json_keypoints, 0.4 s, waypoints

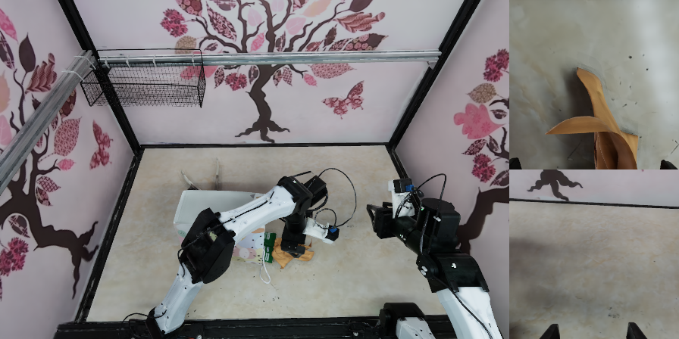R 256 -277 256, 86 18 -48, 17 -98 -7, 46. L 237 -79 105, -11 -19 -98, -94 33 4, 90. Camera -129 63 884, 64 -1 -76, -2 -100 0
{"right": {"points": [153.0, -298.4, 313.3, 250.7, -244.3, 258.3, 261.7, -308.8, 253.5]}, "left": {"points": [249.9, -56.1, 222.0, 185.4, -60.9, 106.9, 289.1, -97.7, 103.0]}}

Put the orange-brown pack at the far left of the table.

{"right": {"points": [153.1, -298.6, 313.2, 250.6, -244.4, 258.3, 261.7, -308.6, 253.5]}, "left": {"points": [252.9, -43.6, 221.3, 191.7, -47.0, 104.2, 296.7, -83.1, 103.0]}}
